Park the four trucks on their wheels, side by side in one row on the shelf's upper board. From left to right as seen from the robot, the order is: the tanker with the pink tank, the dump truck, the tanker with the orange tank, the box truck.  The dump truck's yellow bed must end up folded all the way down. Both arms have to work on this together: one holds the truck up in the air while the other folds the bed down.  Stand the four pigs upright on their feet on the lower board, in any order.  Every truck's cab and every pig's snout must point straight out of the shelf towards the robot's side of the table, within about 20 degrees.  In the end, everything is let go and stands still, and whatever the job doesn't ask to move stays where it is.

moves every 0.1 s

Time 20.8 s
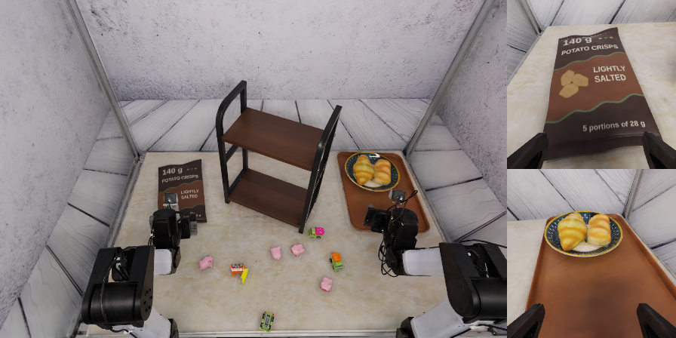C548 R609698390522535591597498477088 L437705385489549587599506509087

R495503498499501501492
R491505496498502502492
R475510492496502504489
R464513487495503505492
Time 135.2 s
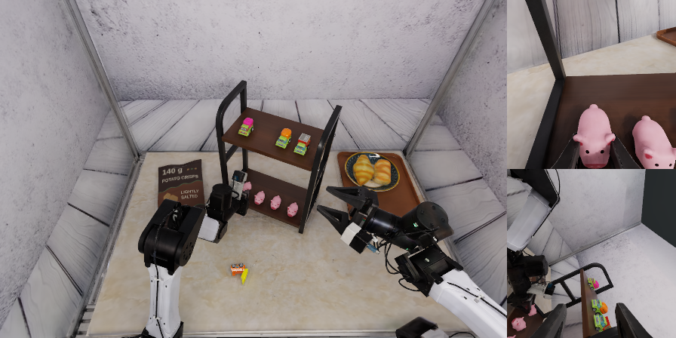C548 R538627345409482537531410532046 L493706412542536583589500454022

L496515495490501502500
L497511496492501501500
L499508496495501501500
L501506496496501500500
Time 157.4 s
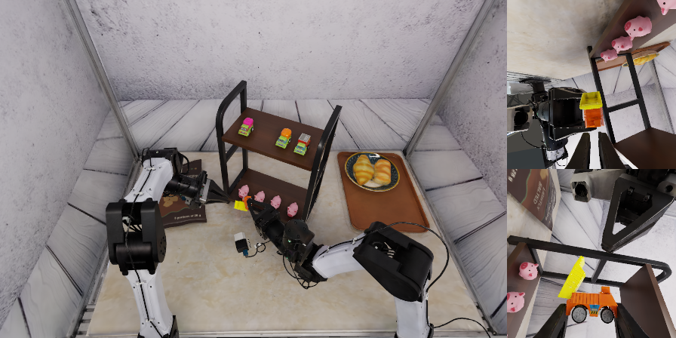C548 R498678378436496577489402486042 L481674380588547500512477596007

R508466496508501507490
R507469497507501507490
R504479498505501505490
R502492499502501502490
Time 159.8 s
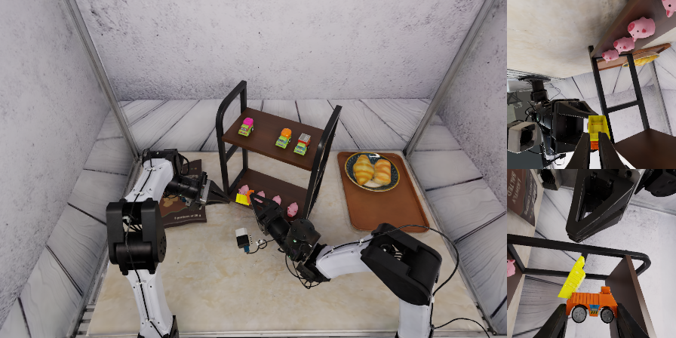C548 R500670378437488577494402480042 L481675380589546500511480597007

L522497503499501505500
L523489500500502504500
L518482500501501504500
L513475501503499503500
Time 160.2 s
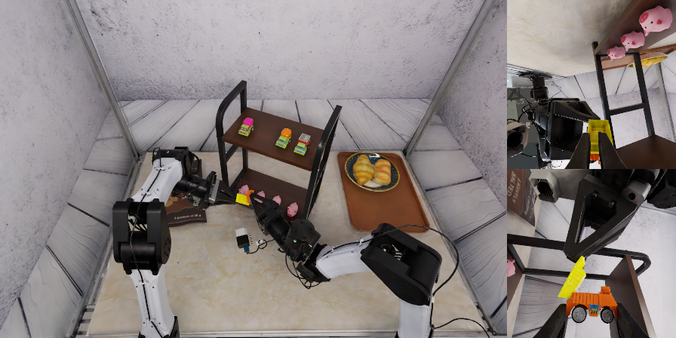C548 R500670378437488577494402480042 L488674379588547496513484598007

L512471500505499503500
L515473498505500503500
L516473498507500503500
L513476499508500503500
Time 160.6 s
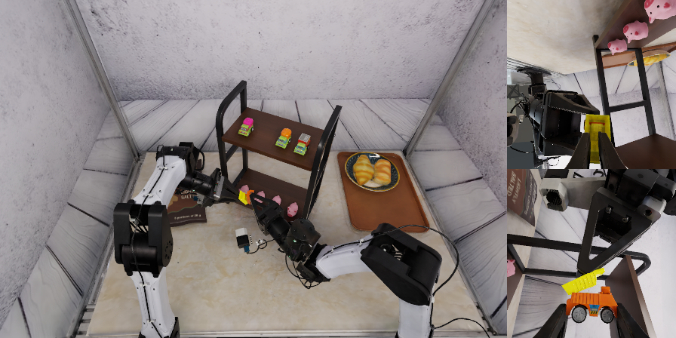C548 R500670378437488577494402480042 L491671378588548495513486598007

L510480499508500502500
L506483500508500502500
L504486501507500502500
L503487499506500502500
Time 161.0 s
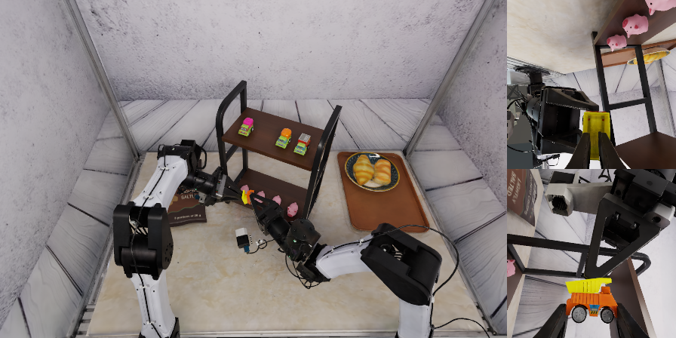C548 R500670378437488577494402480042 L493669378588548496513485598007

L503487498506501502500
L498486497506501503500
L494485496505501504500
L488482498505500508510
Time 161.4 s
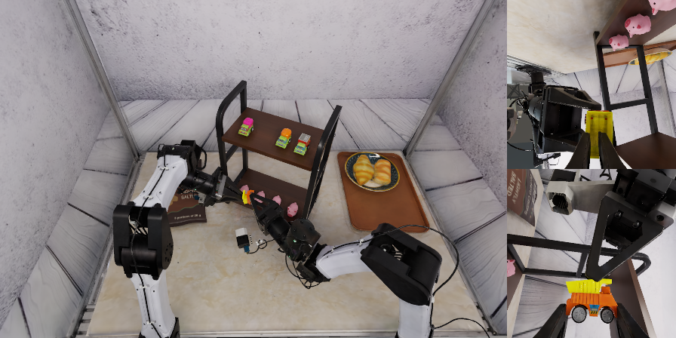C548 R500670378437488577494402480042 L492668378587549495514486598009

L484481499506499513510
L485483501506496519516
L488488501506494525510
L494488499506493529516
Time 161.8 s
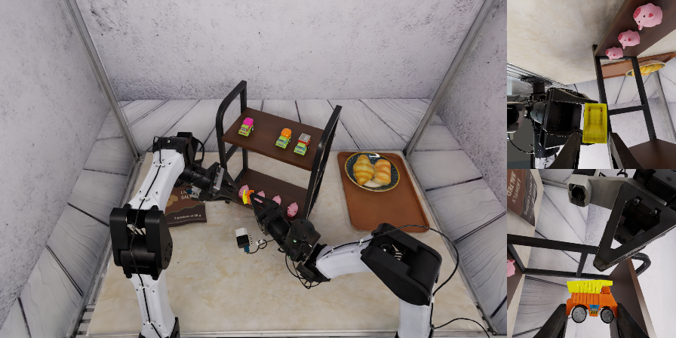C548 R500670378437488577494402480042 L488666379579562498513486598028

L498483498508493530511
L503480496509494528516
L502480496509494526510
L500482498508495519505
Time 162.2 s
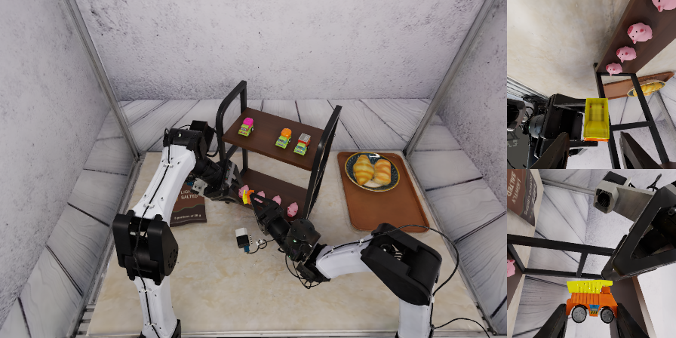C548 R500670378437488577494402480042 L492663377562579502515485598046

L500482500508496513500
L498485501507497508500
L497487501506497505500
L498488501506498504500
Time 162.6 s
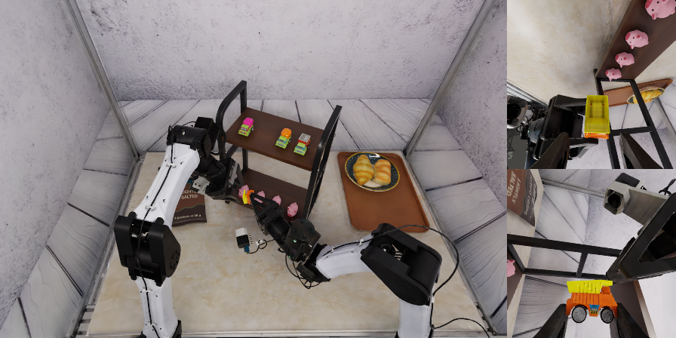C548 R500670378437488577494402480042 L492662377556583504515485598046

L499487502506499503500
L499487502507499503500
L500486502507499502500
L500489501506499502500
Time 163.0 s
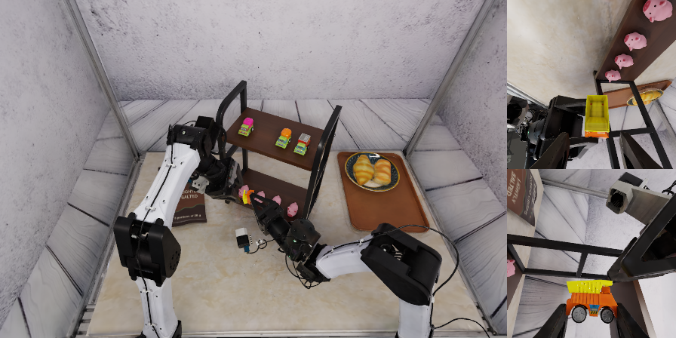C548 R500670378437488577494402480042 L491662377554584505515484598046

L500489502505499501500
L500491503505499500500
L501495503503500499500
hold
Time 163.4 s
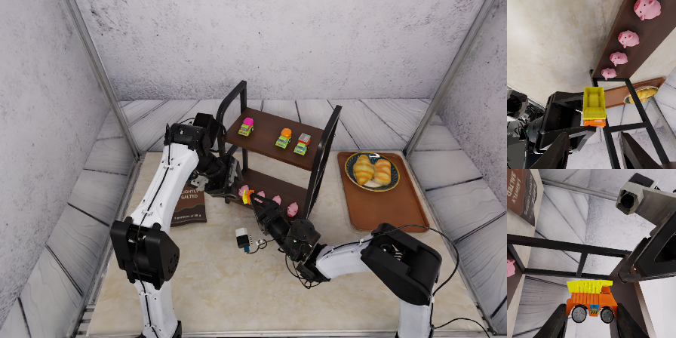C548 R500670378437488577494402480042 L491659377554584509514480597046

L501502501
L501503501
L501503500
L501503500
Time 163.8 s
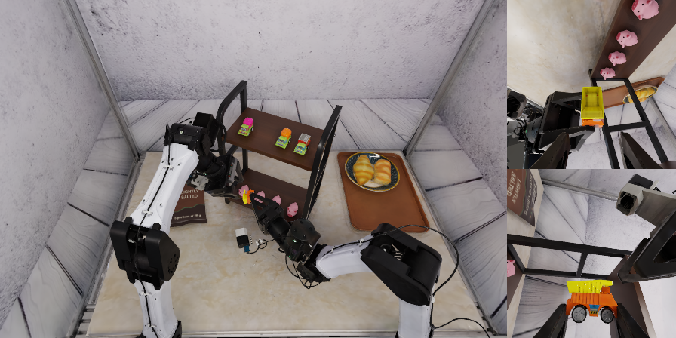C548 R500670378437488577494402480042 L491658377554584510514479597046

L500503499
L500503499
L500503499
L500502499
L500502499
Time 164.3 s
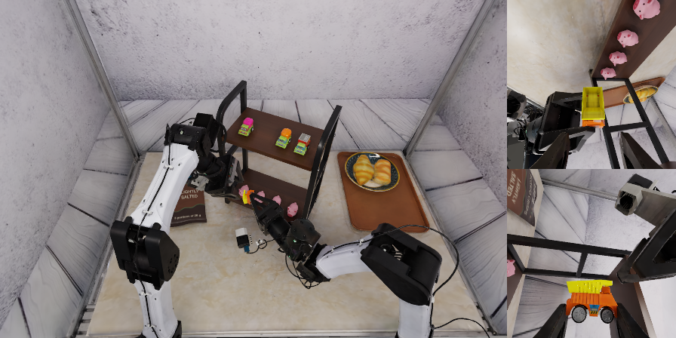C548 R500670378437488577494402480042 L492659377554583510514480597046

hold
hold
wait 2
L502504502501502501500
L505506504502503500500
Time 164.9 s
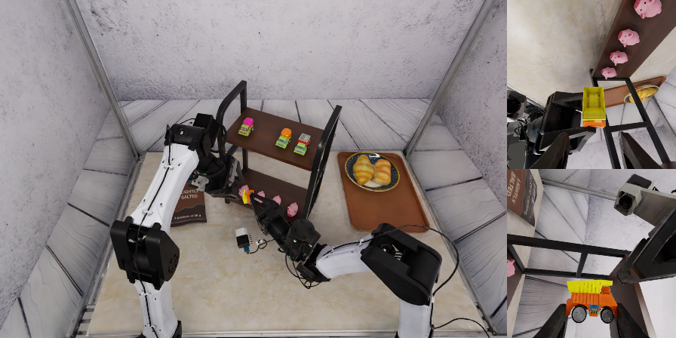C548 R500670378437488577495402480042 L492659377555583509515480597046

L510514506502504500500
L515520507502505500500
L517523506501504500500
L517522505501503500500
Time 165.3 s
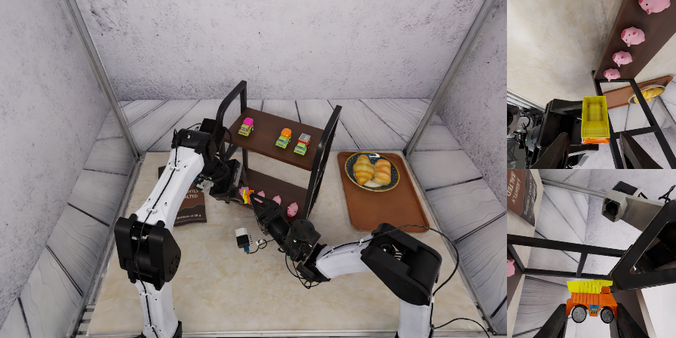C548 R500670378437488577495402480042 L495664377555583507519480596046

L513518504
L509512504500501500500
L506506504
L503503503
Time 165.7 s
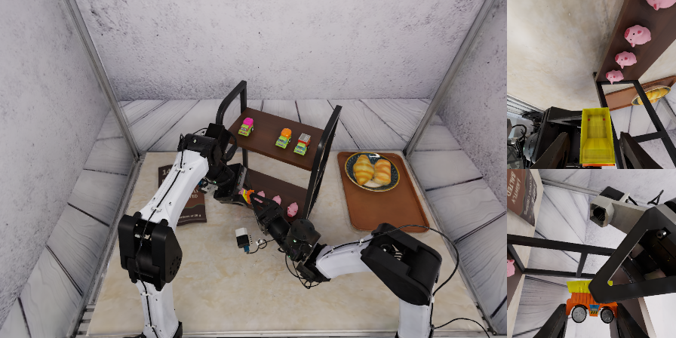C548 R500670378437488577495402480042 L497668377555583506521479596046

L503503502
L503503501
L503503501499499501492
L503503501499499501492
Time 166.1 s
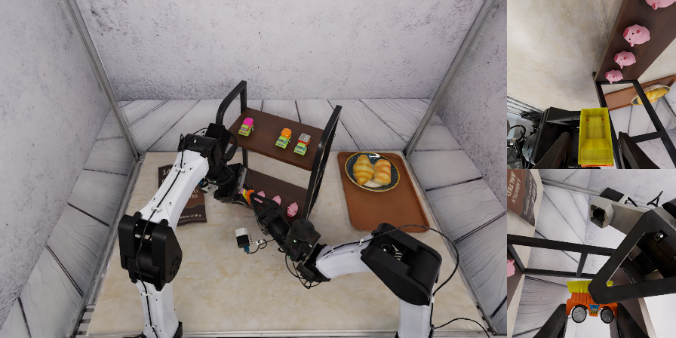C548 R500670378437488577495402480042 L497668377555583506521479596041

L502503501499499501473
L501503502499499501477
L500503501499499501487
L499503501499500501488
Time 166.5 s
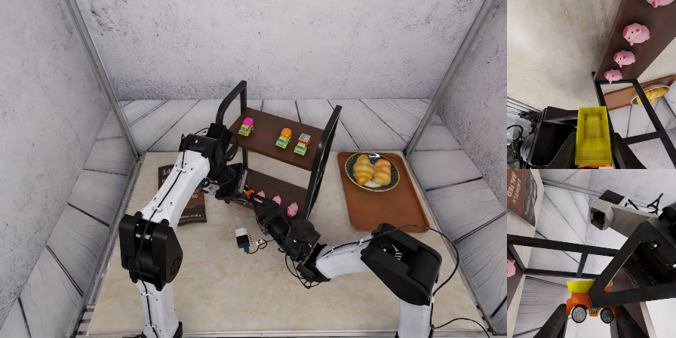C548 R500670378437488577494402480042 L498668378555583507520479596028

R500499500501500500518 L499502501499500501488
R500499500501500500518 L499502501
R500498499501500501513
L499496499
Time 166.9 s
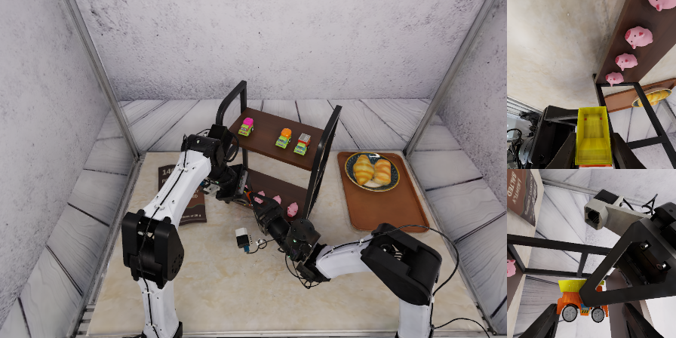C548 R500670378437488577495402480059 L498670378554584505520481596028

R501499498 L499495499
R503499497 L499495499
R507500492 L499495500503502501490
R512502486 L499495501506504501490
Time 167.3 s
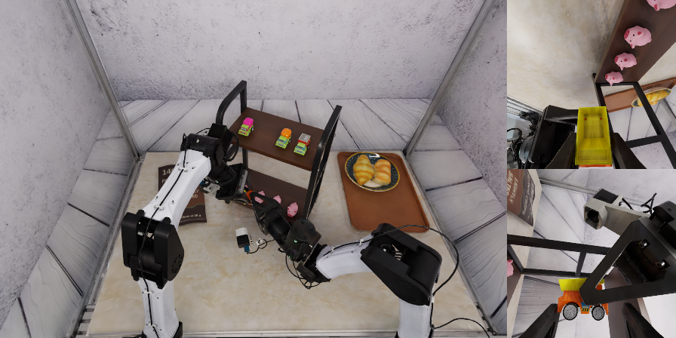C548 R500670377438487577495402480059 L498669378554584506521480596028

R515504481 L498492502510508502490
R516502478 L499489503515512503490
R513500481 L499483504521516504490
R511501485 L500476505526520505490
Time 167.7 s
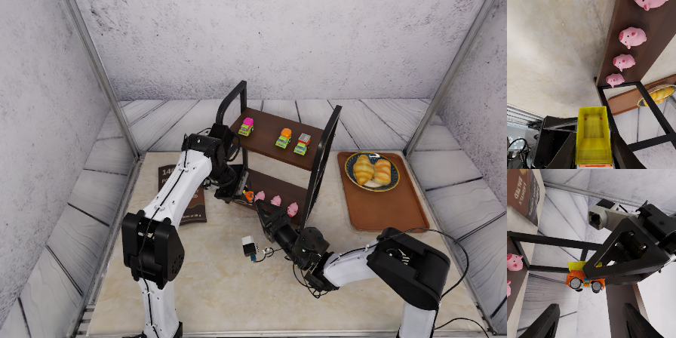C548 R504671372437487576496402480059 L497669379551586508531473591028

R508501491 L499469505529522506490
R506501494 L499465506532523506490
R504500495 L498464507532523507490
R504501496 L498464507532522507490
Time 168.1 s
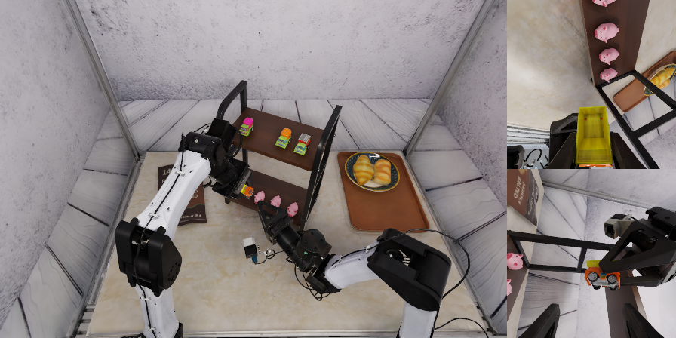C548 R505671371437486576496402479059 L497663379548586518551456574028

R504501496 L498464508531522508490
R504502496 L498464508531521508490
R503501496 L498463508531521509490
R501501498 L498462507532521510490
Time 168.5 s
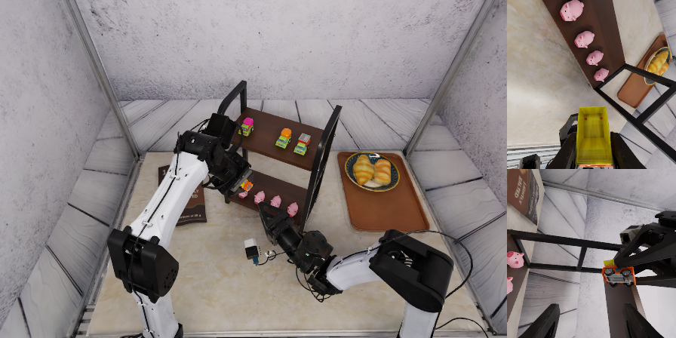C548 R506671370437486577496402479059 L496656379545585528568447551028

L498459507532521511490
R500502500 L498458507533521511490
R500502500 L497456507534521512490
R500502500 L496455506534521513490
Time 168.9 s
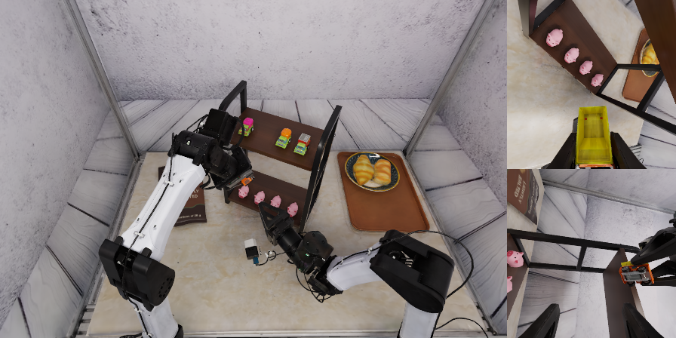C548 R506671370438486577496402479059 L496648379542582539582447522028

L496452506535521514490
L496450506536521515490
L496447508538521517490
L497445510539521518490
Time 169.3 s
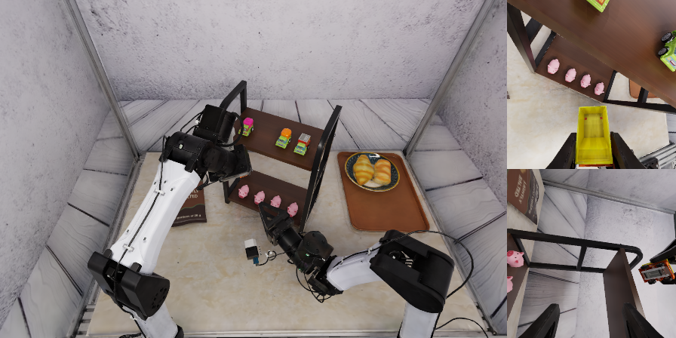C548 R506671370438486577496402479059 L494639379540576552591458492028

L503446522540519518490
L508448533540518518490
L517458547537516518490
L524468559534514517490
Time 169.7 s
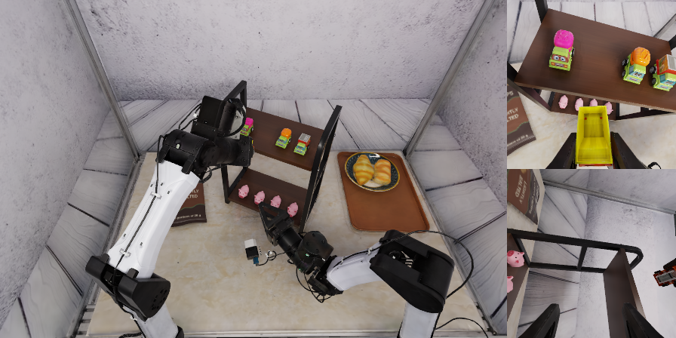C548 R506671370438487577495402479059 L497628386538564567592481465028

L528485563527510514490
L528497560522508511490
L522498547516505506490
L517493537514503502490
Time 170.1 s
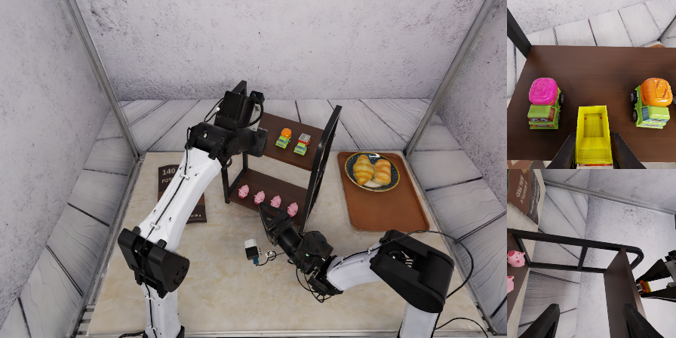C548 R506671370438487577495402480059 L504633402536561571590497457028

L512488526512502499490
L509486519510502498490
L507487514509501498490
L506486512508501498490
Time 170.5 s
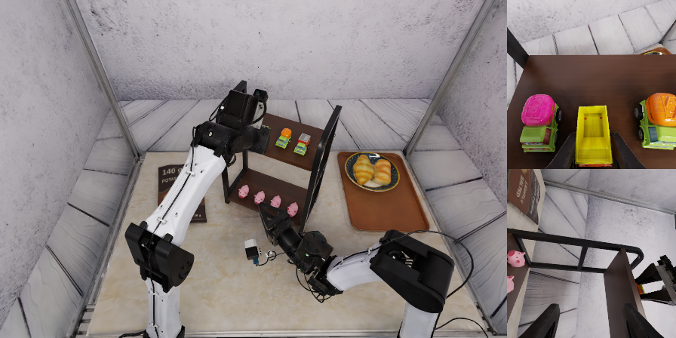C548 R506671370438487577495402480059 L506634405536559572590499456028

L505487510508501498490
L505487509508501498490
L505488509507501498490
L505488509507501499490
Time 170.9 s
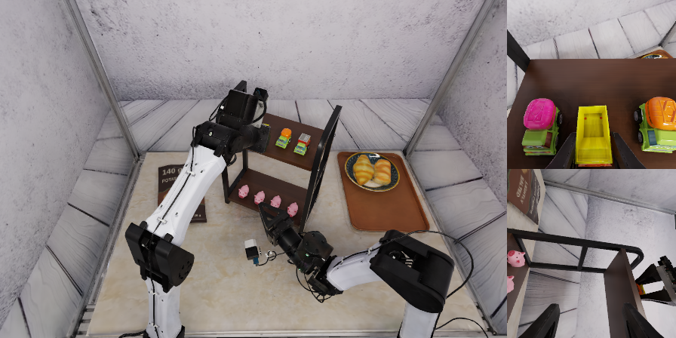C548 R506671370438487577495402480059 L506633406536557573590499456028

L504490508506501499490
L503492506505501499490
L502494504503500499490
L501496502
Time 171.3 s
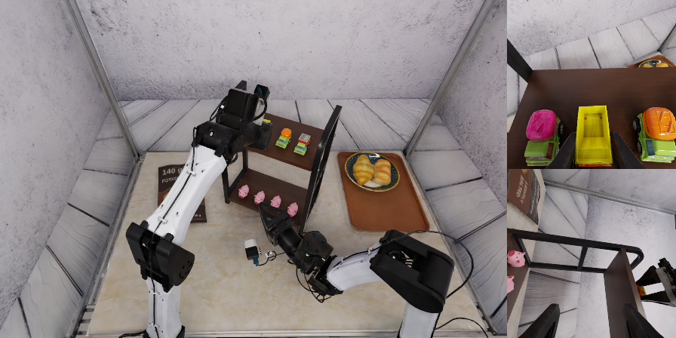C548 R506671370438487577495402480059 L507631408537554576589501455028

hold
hold
hold
hold
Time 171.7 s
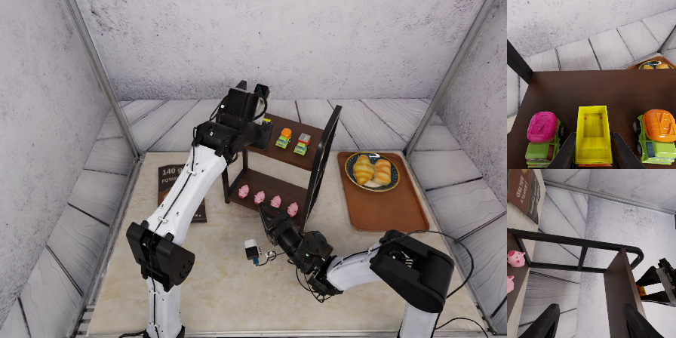C548 R506671370438487577495402480059 L507630408537553576589501455028

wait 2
L500502499
L499502499
L500502499
L500502499500500500490
L500504499
L500506498501500501490
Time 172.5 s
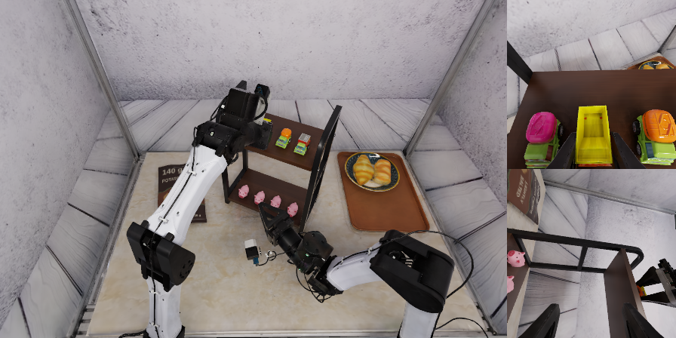C548 R506671370438487577495402480059 L507631408537554576589501455028

L500506497
L500501496
L499495494503500500490
L498497492
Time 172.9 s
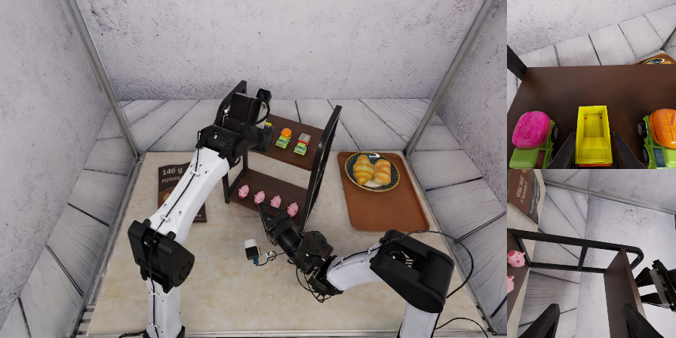C548 R506671370438487577495402480059 L508634409536554576590502456028

L498499491
L499502490502501500490
L499504491
L499506491500502501490
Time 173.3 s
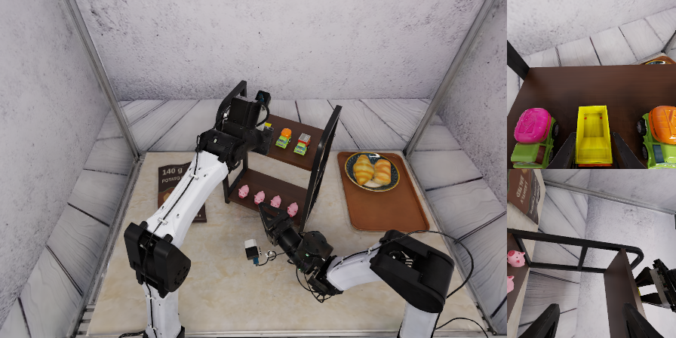C548 R506671370438487577495402480059 L508634408536551578590503457028

L499507492
L499507492497502502490
L499507492497502502516
L499507492497502502516
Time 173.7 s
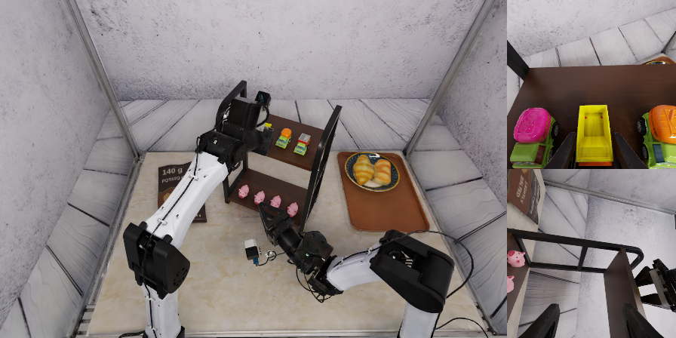C548 R506671370438487577495402480059 L508635408536551578590503457036

L499507492497502502512
L499505493
L498501493
L497496492
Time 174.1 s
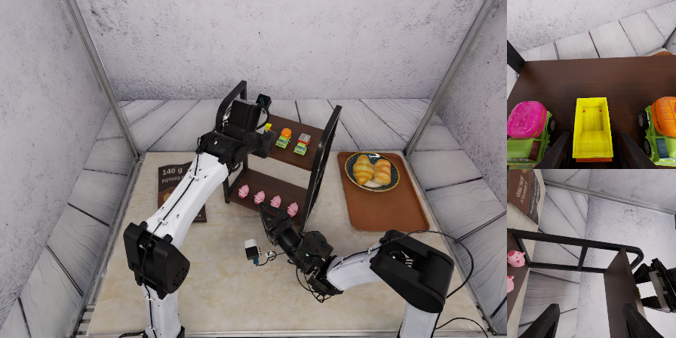C548 R506671370438487577495402480059 L507637407535554577590504456042

L496494489
L494492486499500500500
L492486481
L489481476499500500500
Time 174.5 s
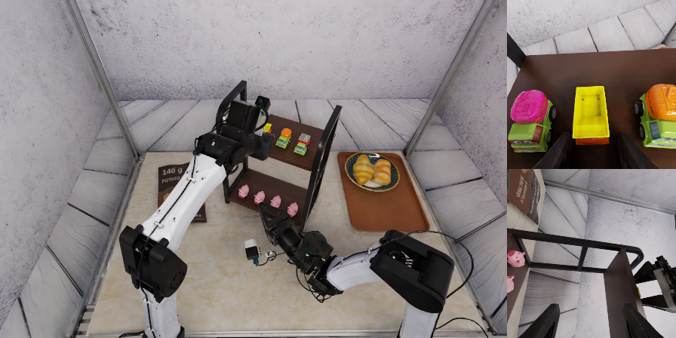C548 R506671370438487577495402480059 L506636404535556575589504455042

L484474468
L480470461
L479471458
L479476458
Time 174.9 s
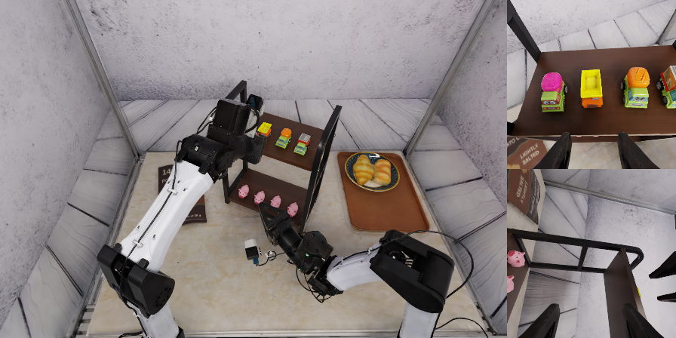C548 R506671370438487577495402480059 L501627392536554576589504455042

L484485468501500499500
L489492478
L494498490
L498500496
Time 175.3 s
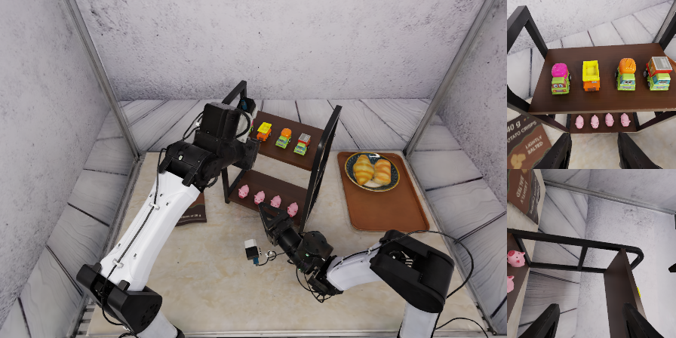C548 R506671370438487577495402480059 L498624385537554576589504454042

L499501499
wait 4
L499498500
L499498500
L499498500
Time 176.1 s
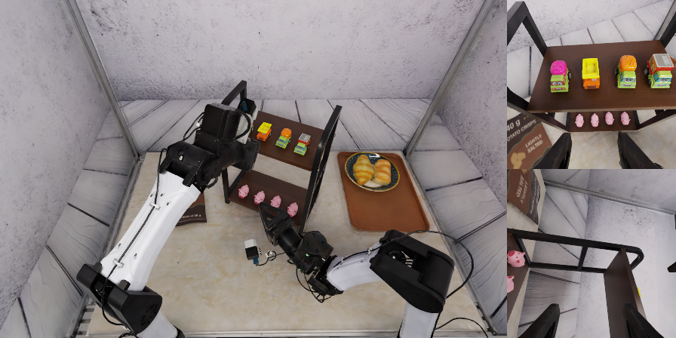C548 R506671370438487577495402480059 L498625385537555575589504454042

L499498500
L499497500
L499497500
L500498501
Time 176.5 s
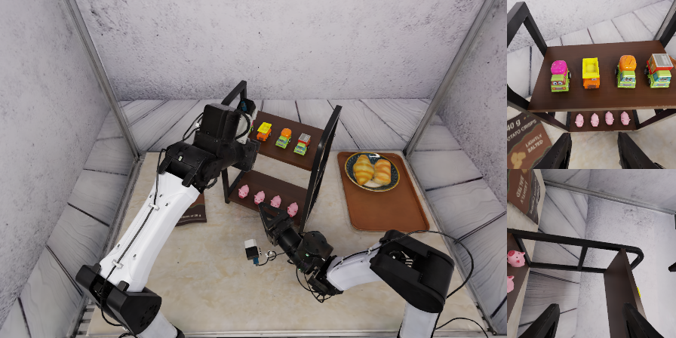C548 R506671370438487577495402480059 L497625385537554576589504454042

hold
hold
hold
hold
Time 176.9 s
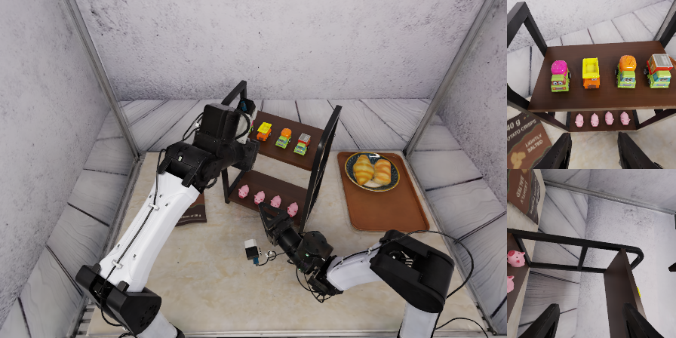C548 R506671370438487577495402480059 L497624385537554576589503454042

hold
hold
hold
hold
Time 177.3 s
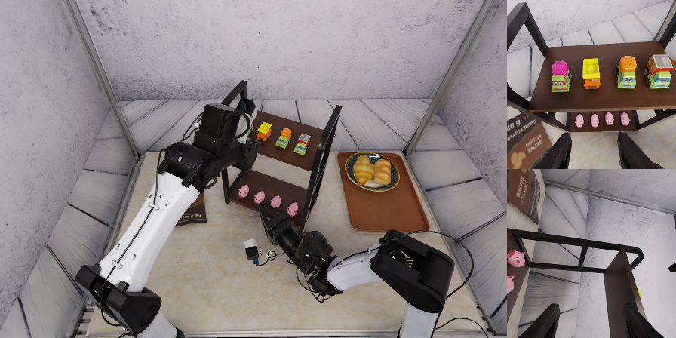C548 R506671370438487577495402480059 L497624385537554576589503455042

hold
hold
hold
hold
